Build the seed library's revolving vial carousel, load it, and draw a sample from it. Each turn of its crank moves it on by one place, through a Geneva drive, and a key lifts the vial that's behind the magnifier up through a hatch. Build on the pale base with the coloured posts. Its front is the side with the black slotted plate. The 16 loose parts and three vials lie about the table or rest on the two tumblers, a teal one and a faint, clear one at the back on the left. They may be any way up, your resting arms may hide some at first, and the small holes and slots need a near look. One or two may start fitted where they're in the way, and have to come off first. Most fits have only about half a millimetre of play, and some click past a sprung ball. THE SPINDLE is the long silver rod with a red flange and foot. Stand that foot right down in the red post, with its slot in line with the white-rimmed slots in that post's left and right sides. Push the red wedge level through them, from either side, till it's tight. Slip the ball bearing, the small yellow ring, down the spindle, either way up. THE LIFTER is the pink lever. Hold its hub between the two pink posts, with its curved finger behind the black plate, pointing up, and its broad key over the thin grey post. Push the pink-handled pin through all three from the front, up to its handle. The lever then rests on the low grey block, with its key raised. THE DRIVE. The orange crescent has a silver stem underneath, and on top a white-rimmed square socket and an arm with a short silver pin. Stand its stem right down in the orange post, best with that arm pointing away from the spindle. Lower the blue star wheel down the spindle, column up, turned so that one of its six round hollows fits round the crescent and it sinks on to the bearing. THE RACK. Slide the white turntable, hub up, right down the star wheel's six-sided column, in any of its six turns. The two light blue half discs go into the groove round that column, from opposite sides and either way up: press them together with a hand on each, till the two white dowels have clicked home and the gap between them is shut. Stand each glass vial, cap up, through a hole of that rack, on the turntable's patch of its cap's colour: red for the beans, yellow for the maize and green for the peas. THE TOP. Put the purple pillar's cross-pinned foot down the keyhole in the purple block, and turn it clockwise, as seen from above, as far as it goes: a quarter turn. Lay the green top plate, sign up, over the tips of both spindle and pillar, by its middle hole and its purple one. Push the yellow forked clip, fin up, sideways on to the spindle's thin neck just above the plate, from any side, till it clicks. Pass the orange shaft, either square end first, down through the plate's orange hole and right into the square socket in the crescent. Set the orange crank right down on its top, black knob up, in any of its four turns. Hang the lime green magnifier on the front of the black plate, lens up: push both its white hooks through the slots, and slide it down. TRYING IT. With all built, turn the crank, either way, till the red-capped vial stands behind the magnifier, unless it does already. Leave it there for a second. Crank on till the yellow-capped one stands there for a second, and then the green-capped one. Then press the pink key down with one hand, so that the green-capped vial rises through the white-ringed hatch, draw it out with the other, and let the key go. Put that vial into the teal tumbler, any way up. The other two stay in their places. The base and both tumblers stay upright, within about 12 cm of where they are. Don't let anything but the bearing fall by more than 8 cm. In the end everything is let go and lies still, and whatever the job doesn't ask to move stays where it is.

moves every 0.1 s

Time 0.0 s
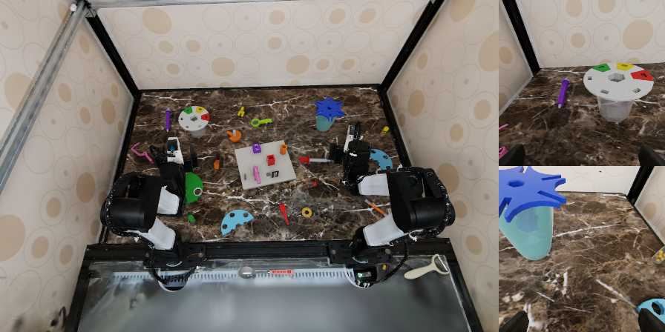C562 R587711388520543588598488484093 L432703380485516598598512513094

R497501499498504503500
R493501498495509507500
R490500498493515511493
R491495500493519513493
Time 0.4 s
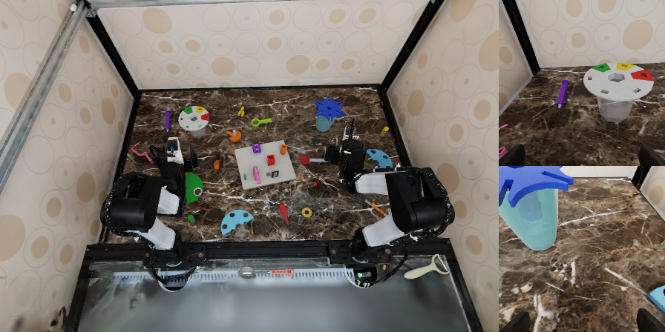C562 R584714387520550584598491481090 L432703380485516598598512513094

R493493498493523515493
R495496494492525515500
R496499491491526515494
R497501490490526514495
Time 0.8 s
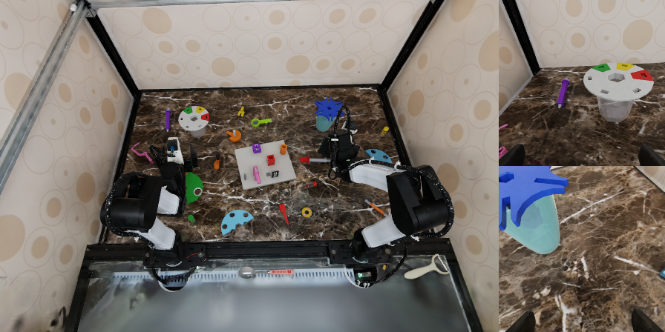C562 R579711388527560575592506462081 L432703380485516598598512513094

R497504489488526514493
R496507488487525513500
R495508486486525513494
R495508485487525512500
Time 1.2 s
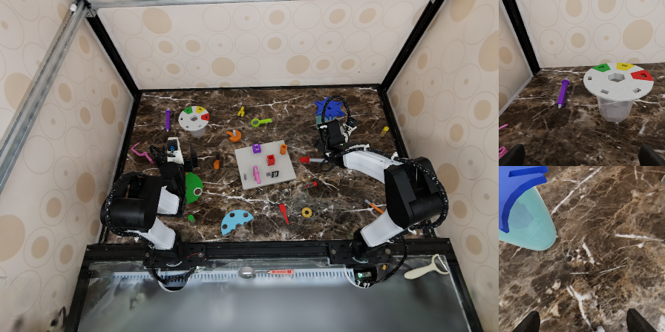C562 R575712388531572562580515442073 L432703380485516598598512513094

R495507484487525512494
R494507484486524513500
R492506484486523513494
R490506484486523514500
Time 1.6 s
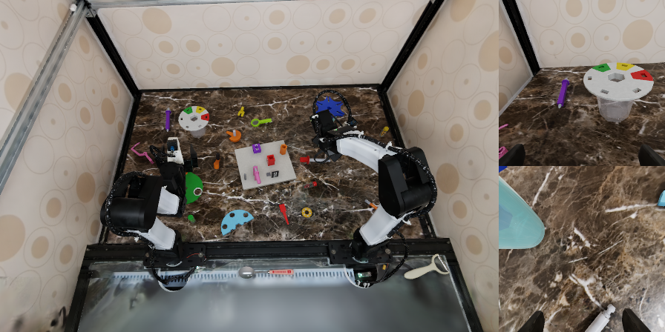C562 R572712387532582547563518425066 L432703380485516598598512513094

R488506482486522514494
R488506481485522514495
R488506482485522514494
R487505482485521514500
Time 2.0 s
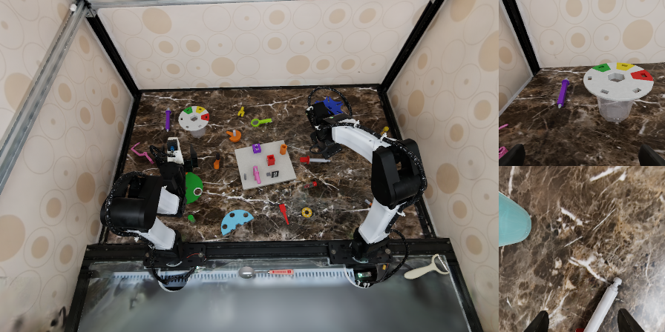C562 R567713386526591532544519412058 L432703380485516598598512513094

R488505482484521514494
R488505481484521514495
R488504482484521513493
R491504482485519512500
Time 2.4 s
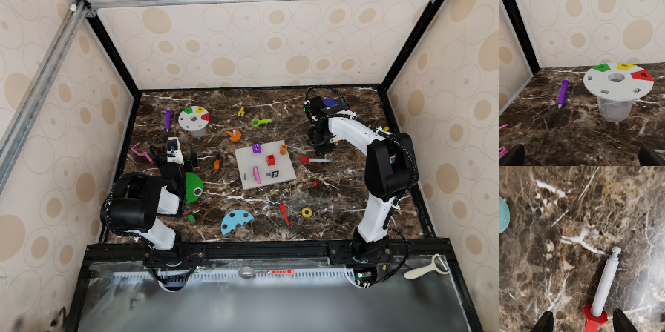C562 R562714385515597519524515404050 L432703380485516598598512513094

R494503483487516509500
R495502484487515508500
R494502485487514508500
R496501487489512507500
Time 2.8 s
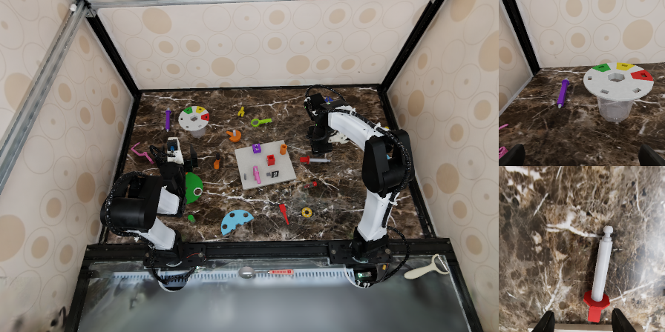C562 R559715384507599510510509401049 L432703380485516598598512513094

R497501486490510505500
R498501486490509504500
R500500489492507502500
R502501490493505501500
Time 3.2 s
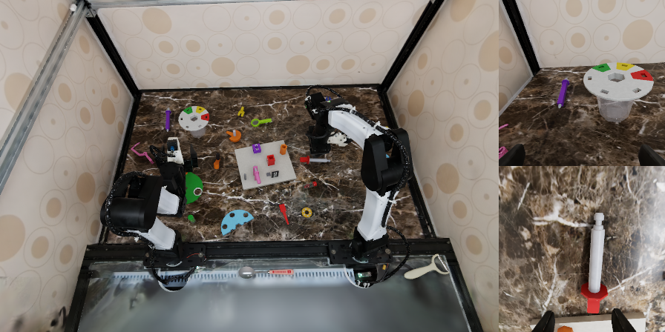C562 R557715382502600506502506400049 L432703380485516598598512513094

R504500490494503499500
R504500490494502498500
R505500490494501498500
R505500491494501498500
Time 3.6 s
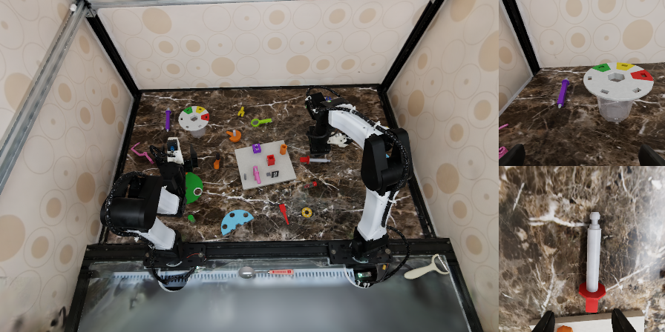C562 R557715382502600504501504400049 L432703380485516598598512513094

R504500492495501498500
R503500494496501499500
R502500495
R501500498
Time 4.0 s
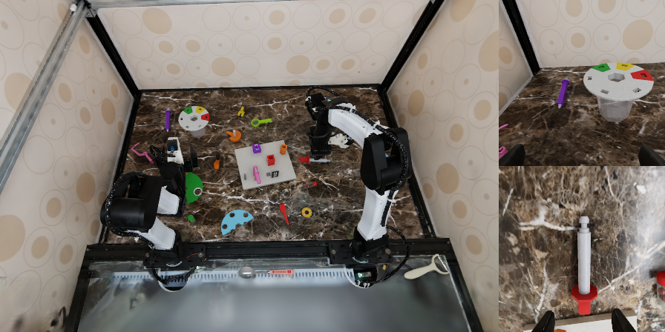C562 R558715380503600500500500400049 L432703380485516598598512513094

hold
hold
hold
R501505501501500506495
R503509501501500512495
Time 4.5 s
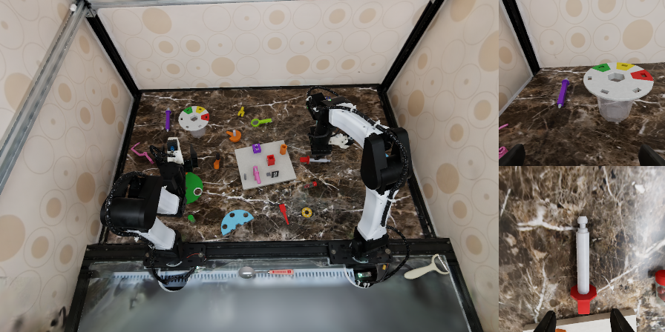C562 R559716380501600499499499400046 L432703380485516598598512513094

R505514500501499518500
R504515499501498523500
R499511502504497526500
R495508504506496528500
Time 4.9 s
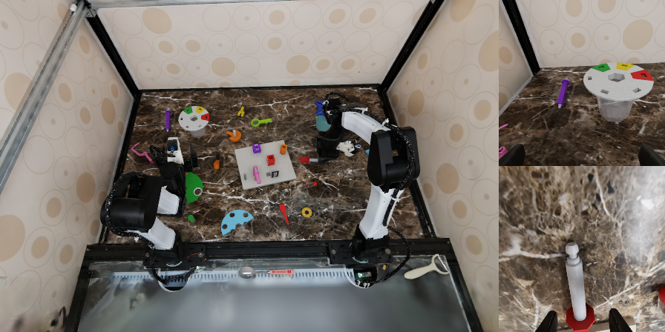C562 R563723379481598495495494400045 L432703380485516598598512513094

R490509504507495522500
R486508505507495516500
R485508505507495511500
R487506504506495508500
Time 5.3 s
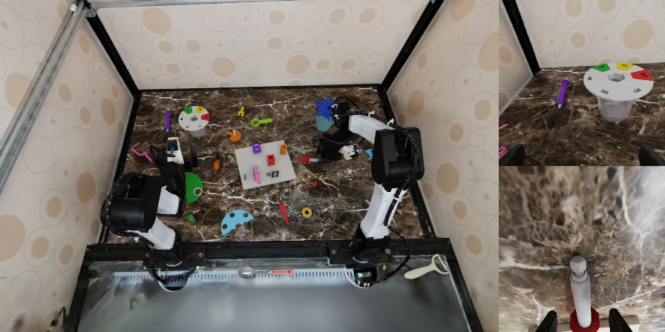C562 R562726380467594499496497400045 L432703380485516598598512513094

R490508501504496505500
R491510500503497503500
R492512498502497502500
R492512497501497502500
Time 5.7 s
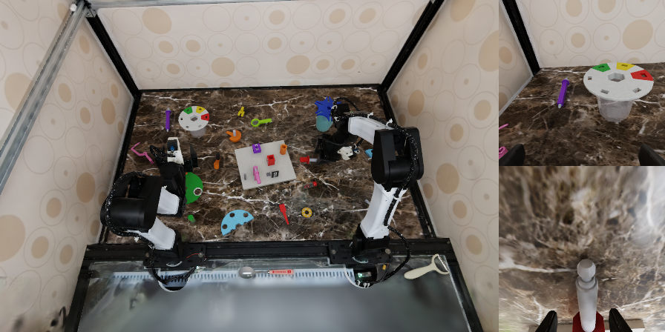C562 R561727381465594501496499400045 L432703380485516598598512513094

R492512497501497502500
R492512497501497502500
R493511497501497502500
R493508496
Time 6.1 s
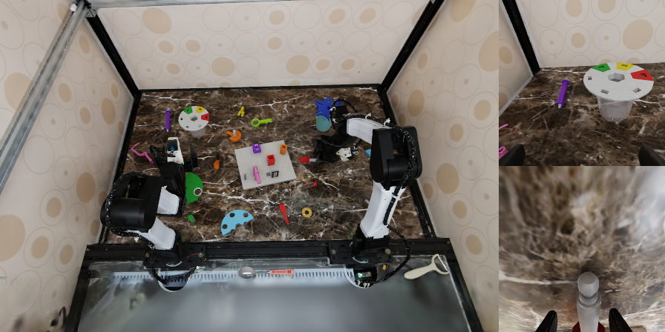C562 R561730381465594500497499400045 L432703380485516598598512513094

R494506496
R494505496
R494504496
R494504496
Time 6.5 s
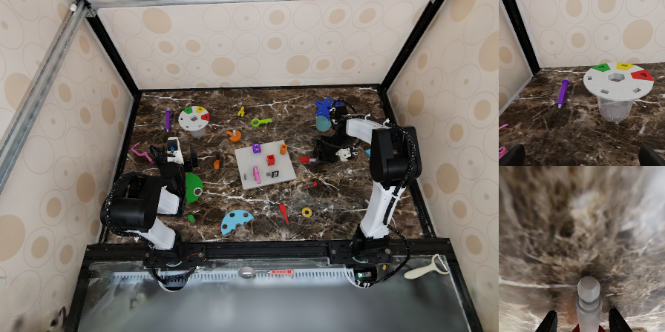C562 R560730381464593501497500400045 L432703380485516598598512513094

R495503497
R497502498
R498502498
R499502497
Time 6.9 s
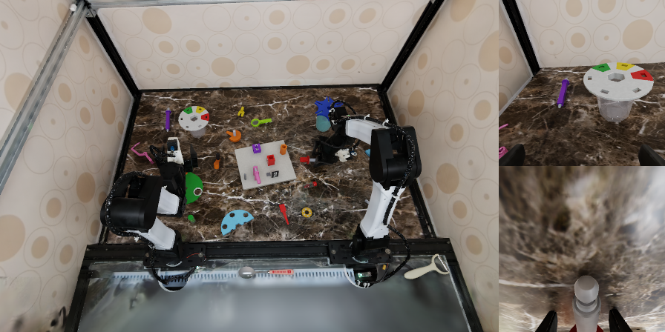C562 R559730380463593500498500400045 L432703380485516598598512513094

R499502497
R500501497
R500501497499500499460
R500501497499500499460
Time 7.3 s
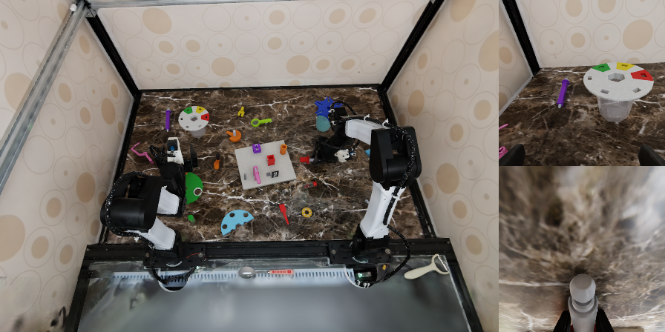C562 R559730380462593500499499400018 L432703380485516598598512513094

R501501500500500498478
R503501501500501498487
R503501501500501498487
R503501501500501498487
R503501501
R503501501
R503501501
R502501501
R503501501
R503500501
R503501501
R502501501
R502488500 L502498496499506500500
R501475500 L503495492497513500500
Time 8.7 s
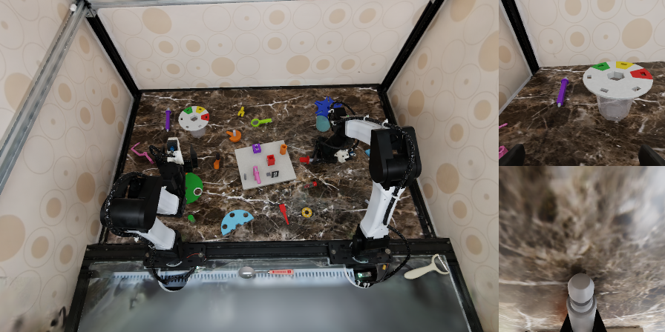C562 R558730379462593499500499400014 L431703379487517598599511511094

R497470502505497495490 L506492488496520500493
R494465503510493491490 L511489486495526501493
R490464508517489489490 L517496484492531501492
R489466510520487487490 L521503482489533501500
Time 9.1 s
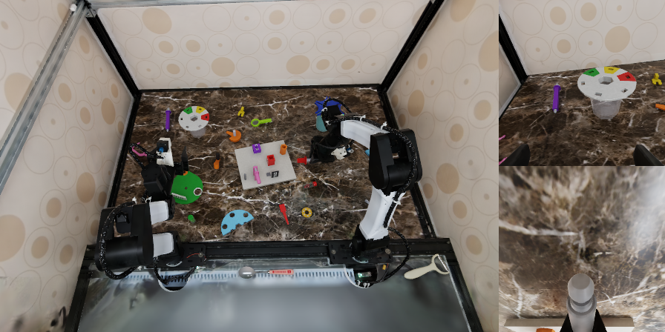C562 R555726378469595501507503400014 L429697375501517599599511497086

R491471510521487487490 L523504482489535501494
R492476510521487486490 L525499483490536501500
R493476512522488486490 L524494483492536500494
R492474515524487486490 L524491481492536500500
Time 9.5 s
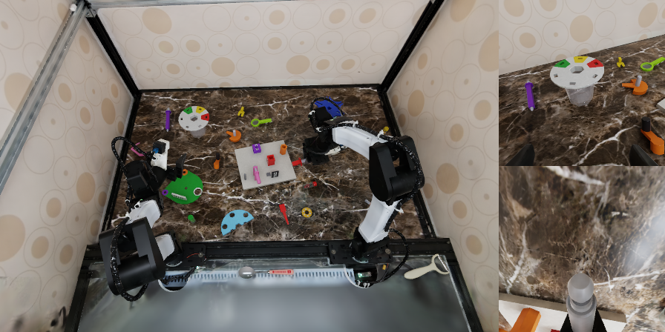C562 R549722375481597512528517405014 L431697370531527591593510465078

R491472516525487486490 L523491479493536500494
R491471518525487486490 L522490477493536499500
R491470519525488487490 L522491474493535498494
R491469519526488487490 L522494472492535497495
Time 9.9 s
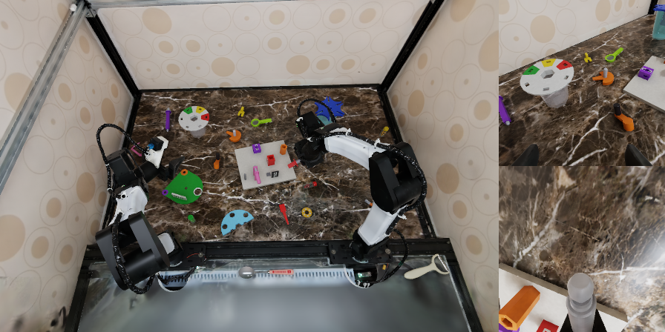C562 R544719375490596525547527416014 L433693366555534576578509439070

R490468519526488487490 L522494469492534496493
R489467520527487487490 L522492467492534495500
R488465521527487487490 L521490465492531494495
R489465521528488488490 L521487464493529494500
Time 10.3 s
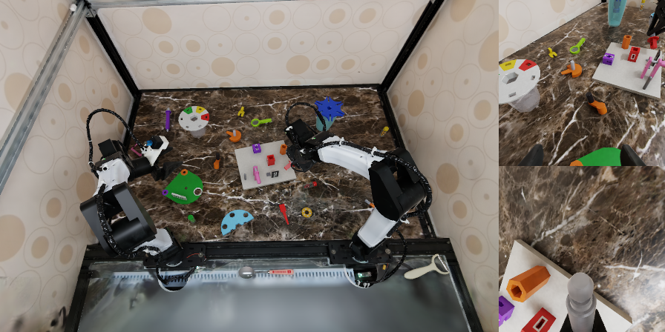C562 R539716375497591540565532431014 L434693362574541553556505417063

R488463521528488488490 L520485467494524493500
R488462522528488489490 L518483471495518492500
R487460522528488489490 L515485477496511493500
R486459522529488490490 L511488483496506494500
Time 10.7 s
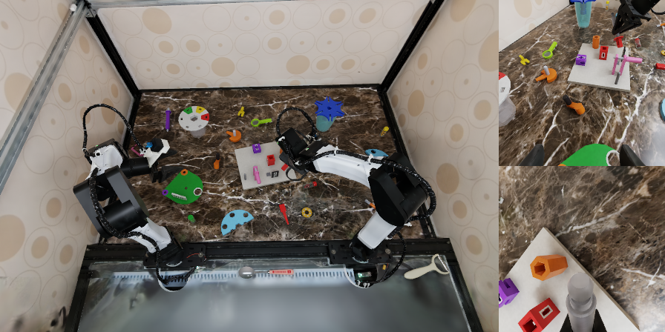C562 R534714375500583555580533450014 L437691357583541538541504409062

R485458521529488490490 L508490488496503494500
R484457521529488490490 L506491492496502495500
R483455522530488491490 L504492494496501495500
R483453521530488491490 L504492495495500495500
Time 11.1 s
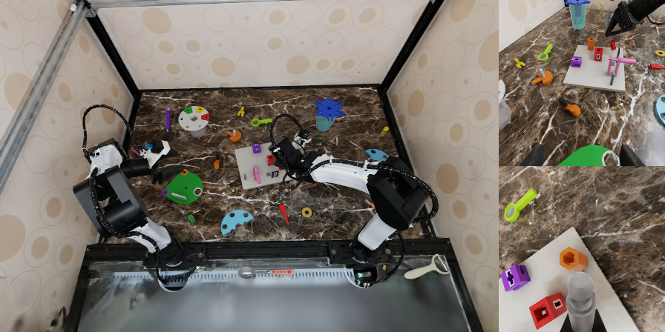C562 R529711375499573569592528472014 L438690355584540537538504408062

R483452521530488492490 L504493495495500495500
R482450520530488493490 L503495495496499495500
R481449520530488493490 L503496497497499496500
R480448519530488494490 L502497498498499497500
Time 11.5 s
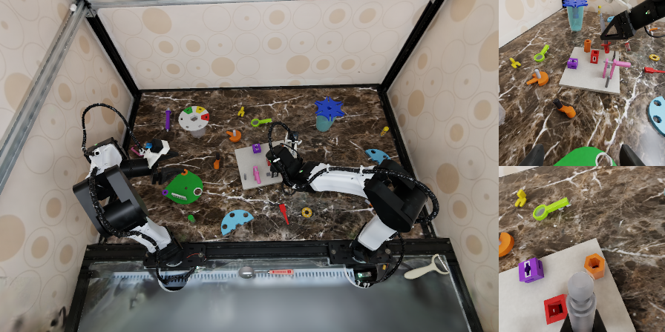C562 R524708375494560580598518495014 L439689354585540535538500408062

R479447518530488495490 L501497500
R479447517530488495490 L500498501
R481451516529488495490 L500498501
R482454516529488495490
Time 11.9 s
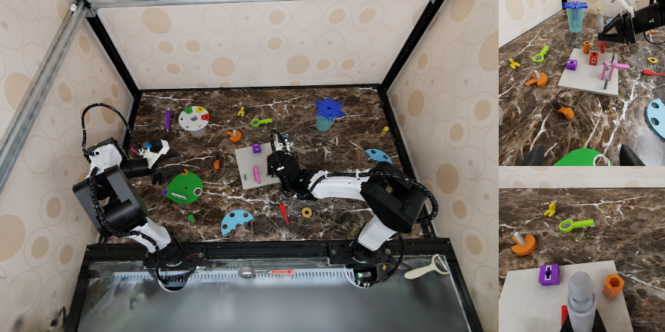C562 R519704376484545588599504515014 L439689354585538535539498408062

R485466515523492499490
R487476514518496502490
R488480512514499506490
R490480511512500508490
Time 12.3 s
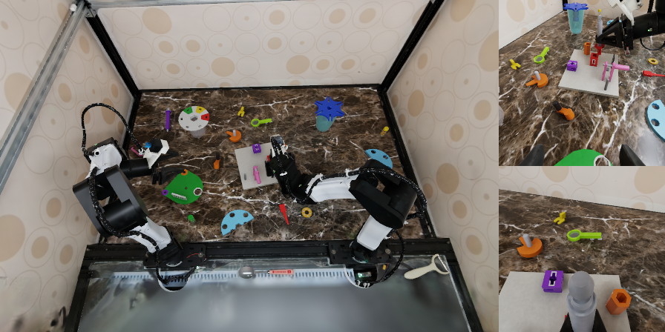C562 R516704377480537591597496523014 L439688354586538535539498408062

R493482510510501508490
R495485509508502508490
R496488508507502508490
R497491507506502507490
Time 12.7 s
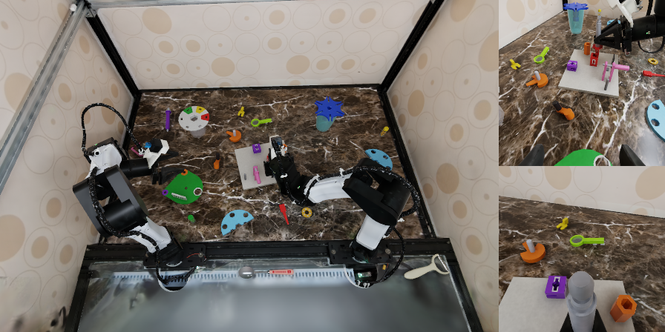C562 R515704378479533592597497523014 L439688354585538535539498408062

R498493507505502506490
R499493506504502505490
R499493505503502505490
R500493505502502504490
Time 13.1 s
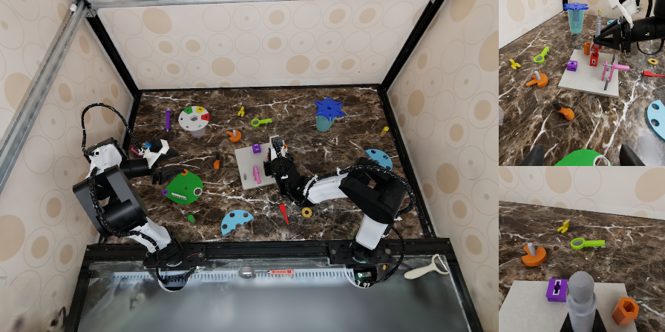C562 R514704378478531593597498523014 L439688354586538535539498408062

R500493505502502504490
R500493505502502504490
R500494505502502504490
R500493505502502504490
R500494504502502503490
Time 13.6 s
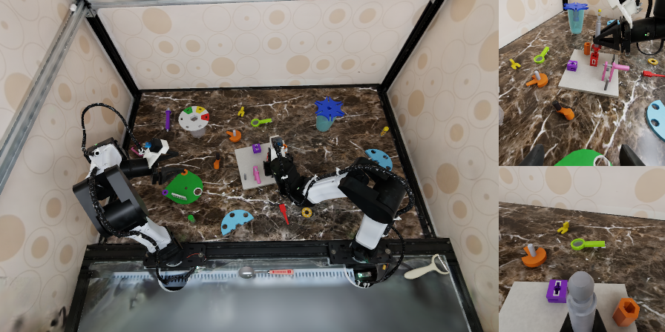C562 R514704379478530593597499523014 L439688354585538535539498408062

R499494504502501503490
R499494503502501503490
R499494503
R498494502
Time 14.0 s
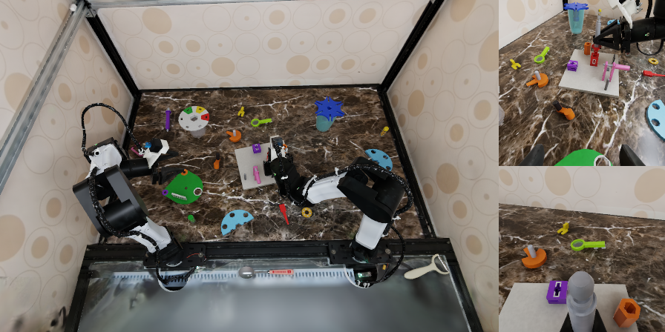C562 R514704379479529593597500523014 L439688354585538535539498408062

R498494502
R498494502
R498494502
R498494502
R499494501
R499495501
R500496501
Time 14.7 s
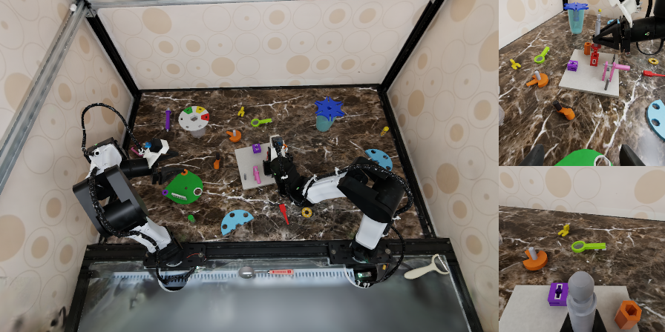C562 R514703379478529593597501523014 L439688354585538535539499408062

R500497501
R500498500
hold
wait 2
R501502499501501501490
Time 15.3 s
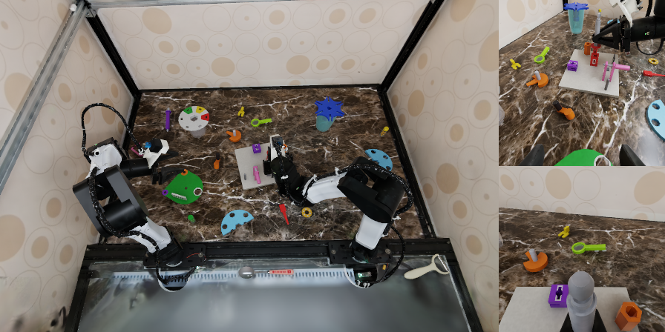C562 R514703379478528594597501522014 L439688354585538535539499408062

R501505499502501503490
R502505499502501503490
R503508498
R504508497
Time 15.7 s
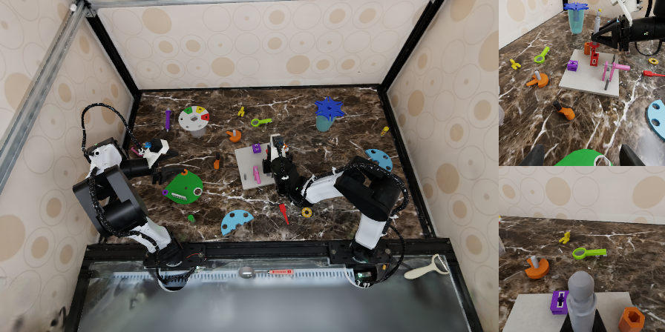C562 R513702380478524595598504521014 L439688354585538535539499408062

R504509496
R505511496498500498490
R505512496497500497490
R504511497498500497490
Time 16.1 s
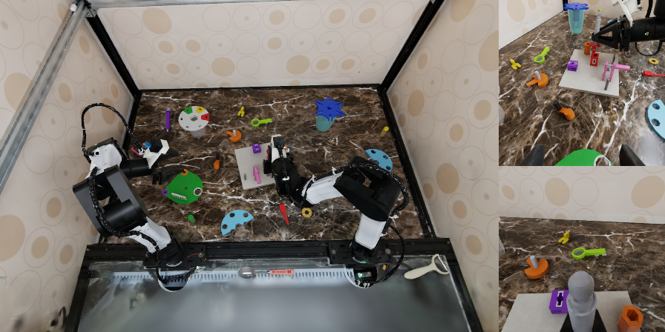C562 R514702380479524595598505521014 L439688354585538535539499408062

R502508498
R502506498
R501502499
hold
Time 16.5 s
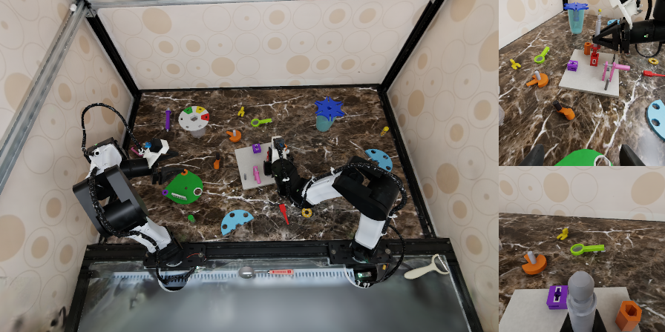C562 R514704379479525594598504521014 L439688354585538535539499408062

hold
R500502499
R499503498
R499503498
R499503499
R499502499
R499502499
R499502499
R499502499
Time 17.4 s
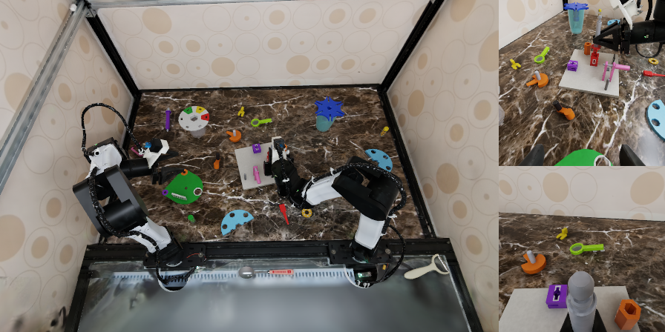C562 R515704379479525595598503520014 L439688354585538535539499408062

R499502499
R498502499
R499501500
R499501500
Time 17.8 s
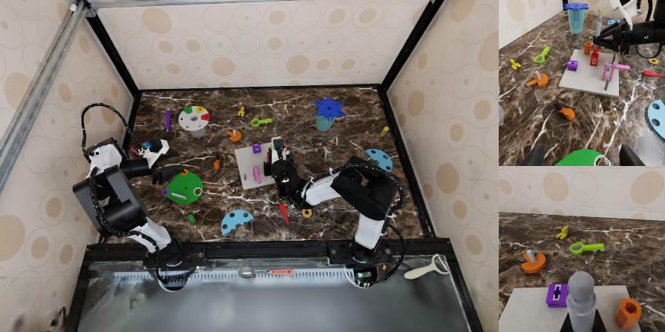C562 R515705379480525595598503520014 L439688354585538535539499408062

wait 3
R499501500499500500490
R499503500
R499504500498500499490
R498505500
R499505501
R499504501
